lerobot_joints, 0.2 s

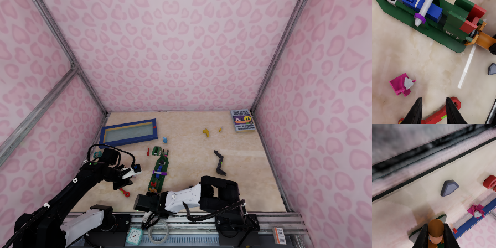R joints 84 109 61 -13 22 -87, 107 114 32, 41 41 -81, 15 85 50, 19. L joints -8 61 36 -53 18 61, 181 227 79, 14 -33 -93, -94 -33 -2, 32. Camera -114 -80 884, 64 1 -77, 0 -100 -2
{"right_j1.pos": 83.9, "right_j2.pos": 108.6, "right_j3.pos": 60.9, "right_j4.pos": -13.1, "right_j5.pos": 21.8, "right_j6.pos": -86.7, "right_grip.pos": 20, "left_j1.pos": -7.7, "left_j2.pos": 61.1, "left_j3.pos": 36.5, "left_j4.pos": -53.0, "left_j5.pos": 17.8, "left_j6.pos": 61.4, "left_grip.pos": 33}

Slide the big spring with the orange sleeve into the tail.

{"right_j1.pos": 83.2, "right_j2.pos": 109.3, "right_j3.pos": 61.3, "right_j4.pos": -13.1, "right_j5.pos": 22.7, "right_j6.pos": -86.9, "right_grip.pos": 0, "left_j1.pos": -7.7, "left_j2.pos": 61.1, "left_j3.pos": 36.5, "left_j4.pos": -53.0, "left_j5.pos": 17.8, "left_j6.pos": 61.4, "left_grip.pos": 34}
